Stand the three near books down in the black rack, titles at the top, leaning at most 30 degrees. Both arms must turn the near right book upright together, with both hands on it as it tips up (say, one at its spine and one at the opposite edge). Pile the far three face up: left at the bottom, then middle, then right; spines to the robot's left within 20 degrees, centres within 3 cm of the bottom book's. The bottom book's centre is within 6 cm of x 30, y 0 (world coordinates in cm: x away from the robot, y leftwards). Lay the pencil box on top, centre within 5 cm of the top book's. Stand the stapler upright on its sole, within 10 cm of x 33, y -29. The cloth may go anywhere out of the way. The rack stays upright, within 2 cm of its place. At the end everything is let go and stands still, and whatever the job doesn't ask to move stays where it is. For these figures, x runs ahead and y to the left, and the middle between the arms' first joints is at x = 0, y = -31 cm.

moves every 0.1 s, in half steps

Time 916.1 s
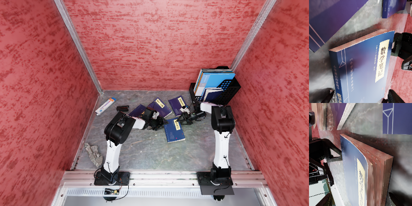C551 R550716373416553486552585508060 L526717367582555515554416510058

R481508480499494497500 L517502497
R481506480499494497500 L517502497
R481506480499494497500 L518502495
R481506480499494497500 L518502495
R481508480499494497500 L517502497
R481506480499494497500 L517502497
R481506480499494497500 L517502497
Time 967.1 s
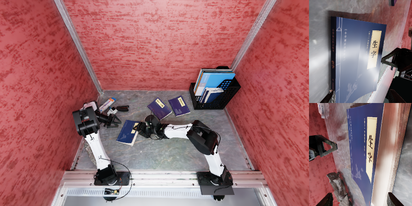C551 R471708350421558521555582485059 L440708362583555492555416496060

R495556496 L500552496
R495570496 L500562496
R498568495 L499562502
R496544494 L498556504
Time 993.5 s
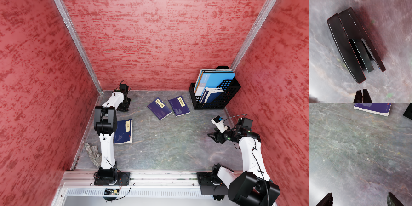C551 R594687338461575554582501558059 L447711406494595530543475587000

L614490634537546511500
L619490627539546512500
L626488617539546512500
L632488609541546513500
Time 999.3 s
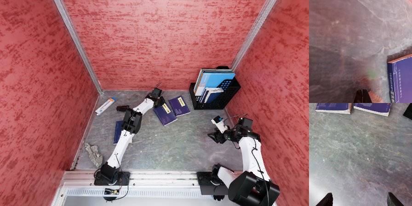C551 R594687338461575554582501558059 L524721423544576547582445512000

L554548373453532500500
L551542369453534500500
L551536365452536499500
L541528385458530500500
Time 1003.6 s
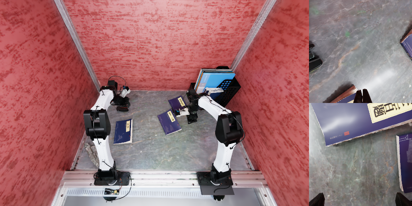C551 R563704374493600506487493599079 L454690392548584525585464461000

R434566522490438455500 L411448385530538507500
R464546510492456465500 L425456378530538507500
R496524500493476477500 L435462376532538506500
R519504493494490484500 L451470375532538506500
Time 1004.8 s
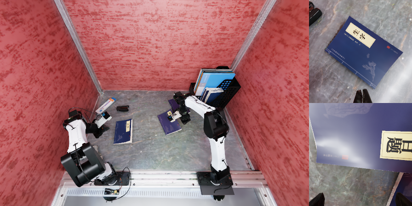C551 R556711375509600501463502593079 L430685343546579541566500425000

L520492492505508494500
L517490492503504493500
L517492492501502494500
L515492492499500493500
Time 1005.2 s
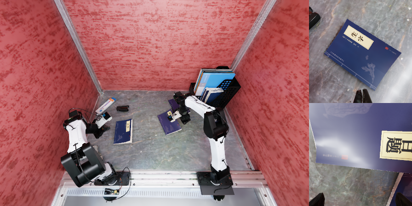C551 R556711375509600501463502593079 L431685342548577541564500423000

L511494492
L507496494
L504500497
hold
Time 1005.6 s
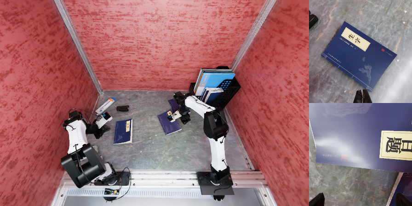C551 R556711375509600501463502593079 L432684342550577540564499423000

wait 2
R501516503502498501500
R504534506502494501500
R506550507500492500500
R506562505498490499500
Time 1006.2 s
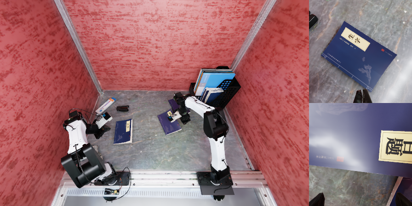C551 R557715376508600502461501592079 L432684342550577540564499423000

R505562503498492499500
R504558502500494500500
R503546499
R501538498
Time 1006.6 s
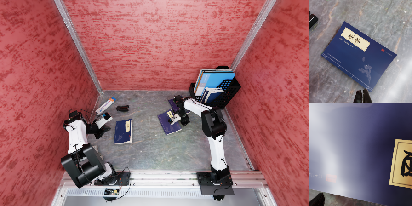C551 R558722377509600502459502591079 L432684342550577540564499423000

R501526498
R499520497
R498514495
R497512492
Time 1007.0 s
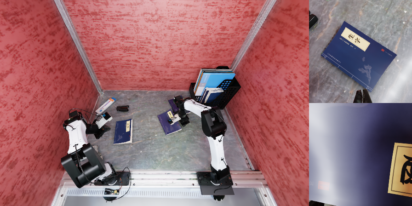C551 R557723377508600503459500591079 L432684342550577540564498423000

R493510488
R485510484496498500500
R476508480495500502500
R469508477496504505500
R460510472496508505500
R457512469495512506500
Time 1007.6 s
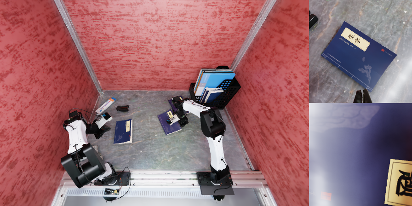C551 R554723376508600503459500591079 L432684342550577540564498423000

R459512465494518504500
R461512461495522502500
R450510452493528501500
R441510443491534500500
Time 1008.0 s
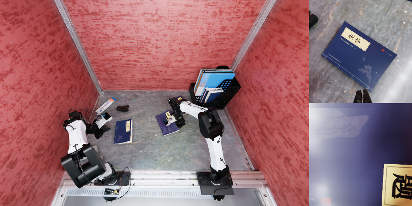C551 R549723373508600503468500595079 L432684342550577541564499423000

R430510438490540502500
R423510439490544502500
R417508445492542503500
R413510450495542502500
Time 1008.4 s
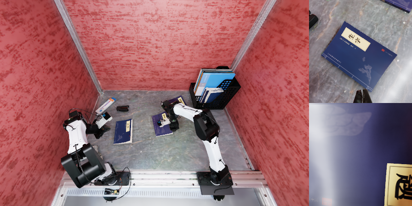C551 R538723367510600501483501599079 L432684342550577541564499423000

R424508460496532503500
R437508470496526503500
R470504479496514500500
R493500486495506497500
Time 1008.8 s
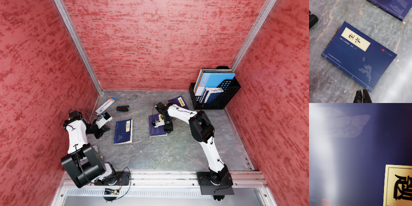C551 R530723364510600501492500600079 L432684342550577541564499423000

R514488484494502495500
R526478483494502495500
R522458491496502498500
R517436501503504504500
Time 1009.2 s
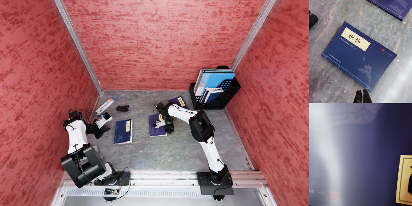C551 R532723362513599497493504600079 L432684342550577541564499423000

R511438505504502506500
R500442504507500508500
R495456502506498507500
R495468497505498504500
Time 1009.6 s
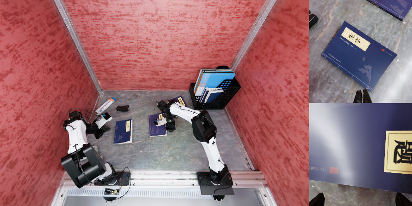C551 R534719363512599498494503600079 L432684342550577541564499423000

R495472497
R495472497
R495474497
R495480497
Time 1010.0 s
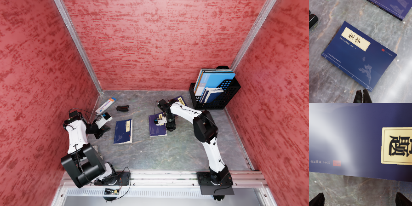C551 R533715364510599500494501600079 L432684342550577540564499423000

R497492496
R500504496
R502508496
R501508498
R501508498
R499508497
R499506497
R501506498
R501506498
R501506498
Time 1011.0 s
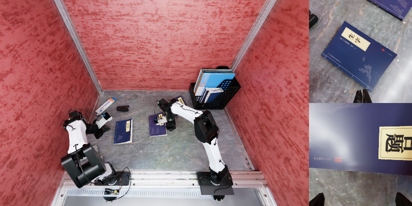C551 R533714364510600500494500600079 L432684342550577540564499423000

R494482499495520511480 L513506519493494492540
R488458501492540523480 L524512538484486486540
R480458504489556532489 L536520555477480478540
R478462514488568539500 L541522564472474476521
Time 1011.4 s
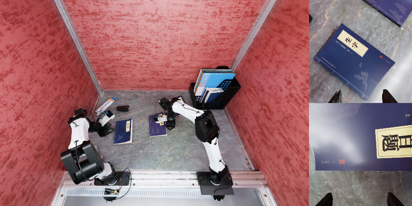C551 R532713363501600494509506599060 L437687346553577536567487427050

R475466515487572542500 L543518569472470476514
R468466516486572544500 L545514572474468476500
R464466516483572545500 L553514571474468476500
R463466518481572544500 L555514570472468476500
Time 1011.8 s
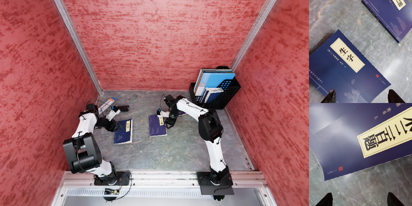C551 R530711364481597487539520590060 L445692354558576529573469439059

R464466520479572545500 L563516568471468477500
R467464524478570547500 L568514566469468477500
R467462527475568548500 L575516562469468477500
R468458531473566547500 L577516561469468477500
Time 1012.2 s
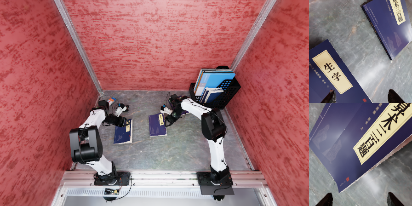C551 R528710365460590484561540568060 L457697360561576522576452456059

R469456532471564548500 L584514555469470477500
R472456531470562550500 L588512553466470477500
R478452532465560550500 L593510546466470477500
R480448533465558550500 L597512544466470479500
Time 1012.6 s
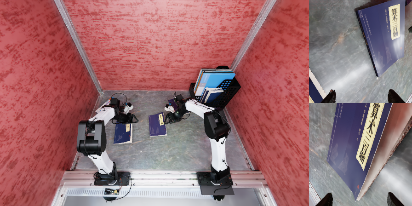C551 R527709367439577483569562537060 L471701365565574515576439476059

R483468536463554551500 L601518535465472481500
R489494532462550553500 L603520531463472480500
R489494528474536541500 L605528525462472482500
R487488527487522527500 L608536520462472482500
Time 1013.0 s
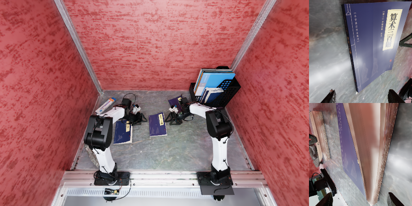C551 R527710368423562486562578507060 L487707366568573507573432498059

R483478527500510518500 L575522520474478485500
R485482522503504512500 L543506521487484490500
R490486517504502511500 L516492523497490492500
R490490515503502508500 L507492523503494495500
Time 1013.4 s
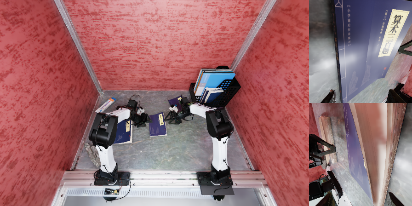C551 R526708370420558488558581505060 L494710366570571505571430510059

R493492514504502506500 L507492519503498495500
R497496512 L505492518
R498498508 L504496515
R500500504 L501500507
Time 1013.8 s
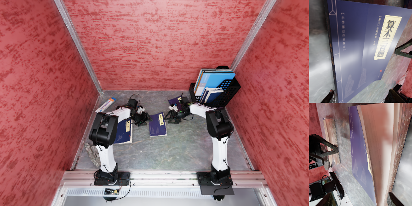C551 R525707371418556489556583505060 L495709368571570506569429509059

L498502504
hold
hold
R502504501
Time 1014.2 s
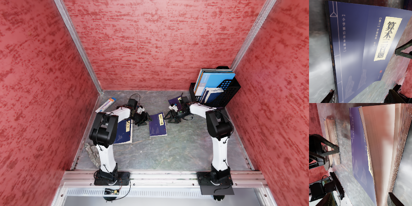C551 R525707371418556489556583506060 L494709368572570506569428510059

R502504501
hold
hold
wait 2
R497526496501504498500 L499528502501504503500
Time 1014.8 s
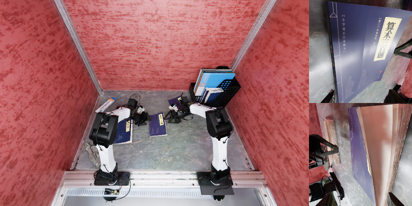C551 R525708371418556489556583506060 L494709368572570506569428510059

R494552495501508498500 L500554504501510503500
R494568493499508497500 L500564504502508501500
R496570494497506496500 L500556504503506499500
R496554500 L502534505505504498500
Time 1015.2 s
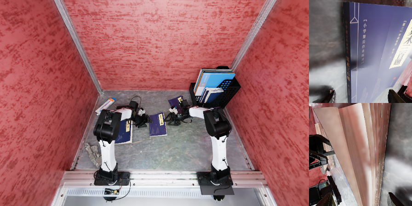C551 R525716371417556492556583502060 L494717369571570503570429508059

R494540499 L502526501
R495528496 L503526495
R495528491 L500528491
R492526485 L503526488
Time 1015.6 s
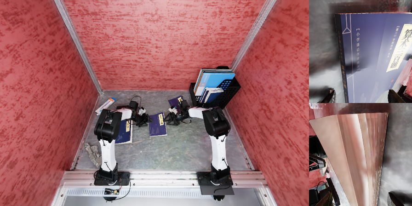C551 R524717373416554494554584504060 L496717371573568505568426505059

R488524483496500494500 L509524486
R483522481495500496500 L516522485496500505500
R480520482495500496500 L518520486496500505500
R484520482495500496500 L516520485496500505500
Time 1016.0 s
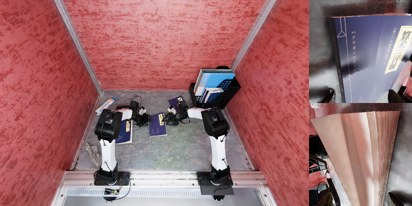C551 R522716372416554493554584505060 L497717371574567505567426504059

R486518482496500494500 L516518485496500505500
R485516484497498496500 L516514485496500505500
R484514483 L519512487
R480510482 L522510486496502503500
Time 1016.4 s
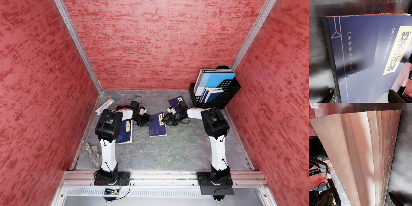C551 R521717372416554493554584504060 L498717371574567505567426505059

R478506481498496499500 L525506485
R478506481 L525506485
R478508481 L524506487
R478508481 L525506485
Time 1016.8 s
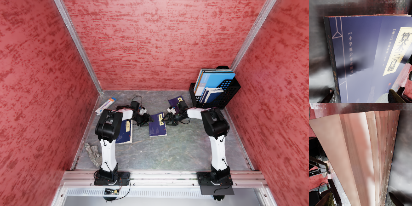C551 R521717372416554493554584503060 L498717371574567505567426507059

R478508481 L525506485
R478508481 L525506485
R478508481 L525506485
R478506481 L525506485
R478508481501494498500 L525506485
R478508481501494498500 L525506485
R478508481503494499500 L525506485
R478508481503494499500 L525506485
R478508481503494499500 L525506485
R478508481503494499500 L525506485
R475502482502492501500 L530500488502508496500
R471494482503490504500 L534496489503510495500
R471484482503490504500 L533486491503510495500
R473476483505490504500 L533476491503510495500
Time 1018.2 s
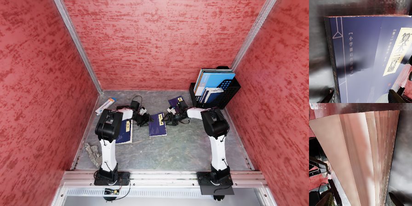C551 R521717372416554493554584503060 L497717372573568505568427507059

R472466480500490504500 L534466485501510494500
R474456476498490504500 L535458481500512491500
R472448480500492504500 L532450480502512490500
R469440485502494505500 L528442482505514489500
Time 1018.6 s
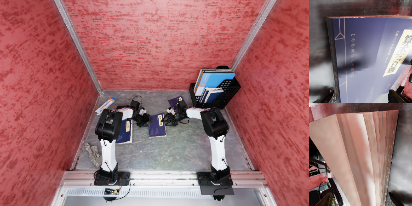C551 R520717371417556490556583500060 L497717370572569502569428511059

R461430493506496507500 L521434483508514488500
R454422498509498509500 L514424484510514487500
R445414503515498511500 L506420483511514485500
R439408507516498512500 L499418479511514485500
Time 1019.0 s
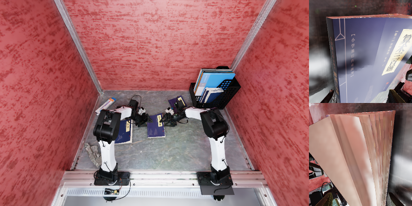C551 R517714369419557489558582497060 L494714368571570500570429510059

R433406510518500513500 L493422477510516485500
R428406512518500513500 L489424473508516484500
R426404511518502513500 L486426469509516482500
R426404511518502513500 L486426465507516481500
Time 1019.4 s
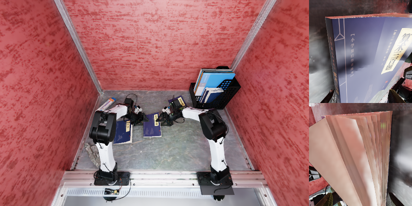C551 R510711368419558490558581495060 L487709367571571500571430507059

R426402511522500515500 L488426465507514481500
R426400511524498516500 L489428468505512480500
R425406513525498516500 L490438471505510480500
R424412511525498516500 L489448473505510480500
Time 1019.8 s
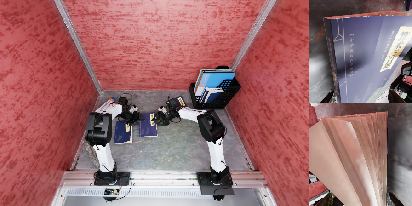C551 R502707367419559491559581496060 L479705366571570501570429505059

R425420509523496517500 L488456470504510482500
R424424506523496517500 L488460470504508482500
R423426508521496517500 L488460470503508484500
R422436505521496517500 L487462467501508483500
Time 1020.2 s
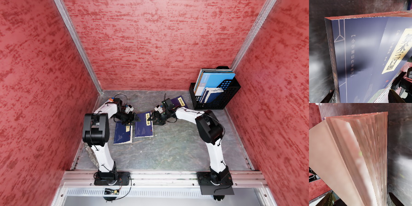C551 R495704366419559492559581498060 L472704364571570502570429505059

R421444503516496517500 L488464465501508483500
R422452501515496516500 L488464465501508485500
R423460499516496514500 L488464465501506485500
R423460499516496514500 L488466465501506485500
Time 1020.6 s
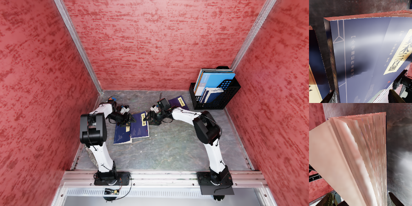C551 R487702365419558492558581499060 L464704363572570502570428505059

R423462499514496513500 L487466467501506485500
R423462499514498513500 L485468466500506487500
R424462497514498513500 L485470466498506486500
R425462495514498513500 L485470466497506488500
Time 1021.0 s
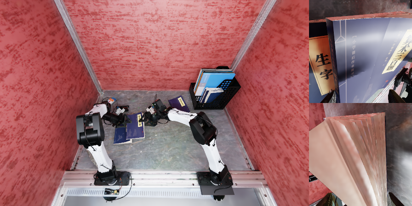C551 R479703363419559491559581499060 L456703361572569504569428504059

R424462497514498513500 L484472468494506488500
R425460500514498513500 L485478466494506488500
R425460500514498513500 L483482465493506488500
R427460496512498512500 L484486464491504487500
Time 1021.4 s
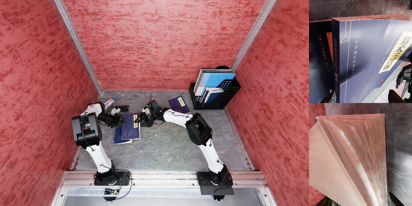C551 R471703361420559491559581500060 L449701360572569506569428503059

R427460494512498512500 L485488462488504488500
R430460493510498511500 L485486462488506488500
R428460493510498511500 L485486462488506488500
R428460493510496511500 L484486464488504488500
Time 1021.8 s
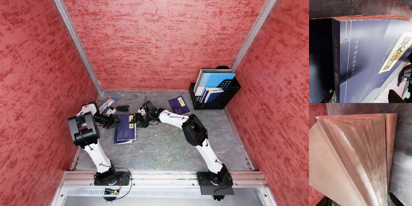C551 R464703360420559491559580500060 L441702358572569507569428503059

R429456495513496515500 L487488467490504489500
R430452498516496518500 L489490473492504489500
R436464499516496518500 L495506478494504490500
R440476500517496521500 L499522484495502491500
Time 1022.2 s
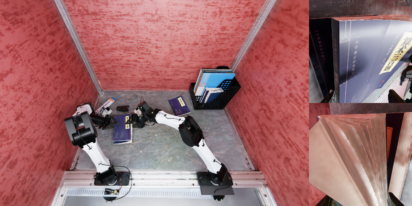C551 R457704359419559491559581502060 L434703358572569508569428503059

R449488500515496520500 L506532483494502490500
R453496500516496518500 L510538485494502490500
R463502498513496515500 L520536476488500488500
R473510496510496511500 L527534471484500486500
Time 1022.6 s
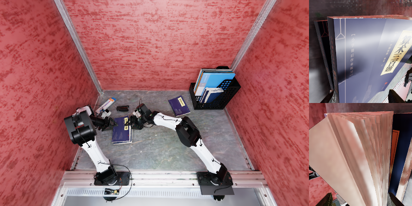C551 R455709359419558491558581503060 L432709358571570508570428503059

R486522496506494505500 L522532482488496492500
R496530494505494503500 L515532492490490498500
R496524494505492503500 L514522493490490498500
R511510496505494503500 L500510491490492498500
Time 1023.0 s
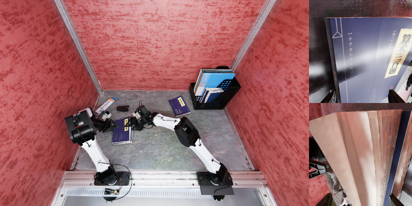C551 R455713358419558489558581503060 L432714358570570510570429506059

R524506500505494503500 L488500488491496496500
R528504502506496501500 L487498485491498496500
R539486503 L480478482491500496500
R547470503 L480460477491502496500
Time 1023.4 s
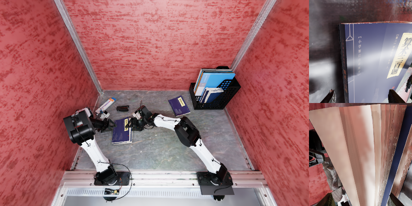C551 R456713357418556488555583507060 L428713359570570512570429507059

R545470504501502494500 L489464477491502496500
R533470509 L501478474489504495500
R517466510 L512490470487504494500
R509462509507500503500 L513492473488504497500
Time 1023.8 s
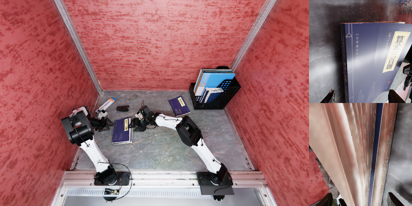C551 R460714357420559487559581504060 L426710358571569512569428507059

R508460511507500503500 L511494477490504498500
R508458511509500504500 L510496478490504498500
R506462510507500503500 L509496482492502498500
R505472509506502505500 L508496488494502499500
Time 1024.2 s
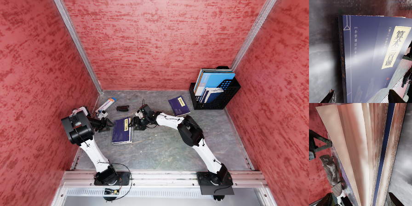C551 R461709357419558488557582506060 L427709356572569509569428509059

R502490505 L506498492
R501506503 L504498495
R498508504
R498506504
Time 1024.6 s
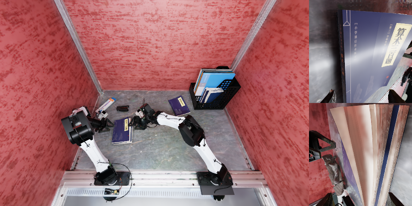C551 R461708358419557488557582506060 L427709356572569508569428509059

R498506504
R498508504
R499508502
R500510500
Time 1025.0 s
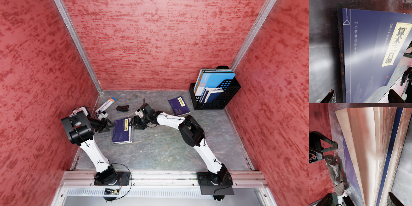C551 R461707358418556489556583507060 L427710355572569507569428510059

R502510501
R502510501
R502510501
R522496542519498493460 L500476496521510508500
